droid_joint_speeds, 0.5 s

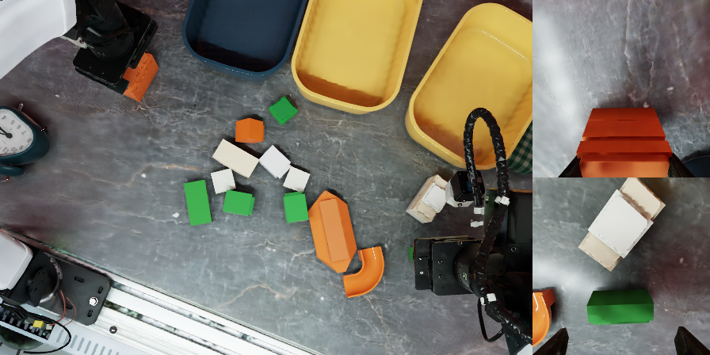R joints 18 79 50 -50 0 -7, 247 -225 71, 18 4 -98, 42 -91 4, 79. L joints -1 105 76 -60 0 -88, 334 294 60, 1 0 -100, 100 -7 0, 62. Camera 154 22 743, 14 4 -99, 36 -93 2

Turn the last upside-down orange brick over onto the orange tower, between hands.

[0.00, 0.00, 0.00, 0.00, 0.00, 0.00, 0.17, 0.04, 0.04, 0.05, -0.04, 0.06, 0.04, 0.77]
